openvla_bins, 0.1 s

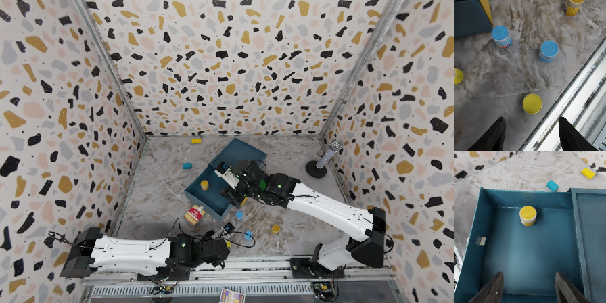R -3 139 708, -59 15 79, 56 -63 53, 53. L -16 358 732, 47 19 86, 66 58 -48, 57. Camera 885, 1 -64 -77

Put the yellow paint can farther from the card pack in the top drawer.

145 141 127 126 130 124 143 128 129 129 128 128 128 156
